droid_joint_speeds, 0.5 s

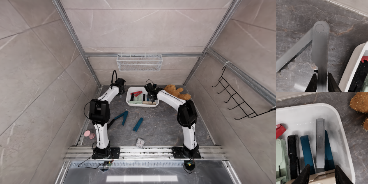R joints 34 123 103 -45 27 43, 469 -91 122, 56 -17 -81, -28 -96 2, 43. L joints -10 120 100 -43 -16 -29, 510 257 124, 47 19 -86, 38 -93 0, 16. Camera -47 65 801, 64 0 -76, -1 -100 0

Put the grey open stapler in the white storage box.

[0.12, -0.28, -0.33, -0.09, 0.03, 0.22, 0.45, -0.30, 0.07, 0.20, -0.09, -0.11, -0.11, 1.00]
